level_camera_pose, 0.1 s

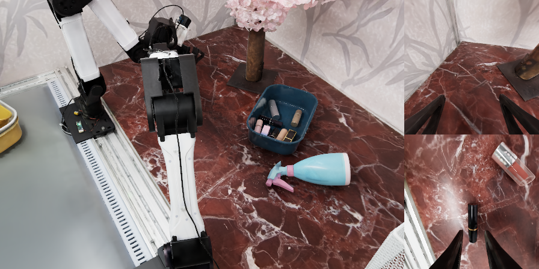R -112 694 741, -9 96 25, 94 0 35, 39. L -41 648 1036, 58 40 71, 77 2 -64, 93. Camera 738, 0 72 70, 100 0 0
R472674435491596525594500535039 L490662509558540571577502436093

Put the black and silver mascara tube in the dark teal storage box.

R472675436491596526594500533040 L490662509558540571577503436093
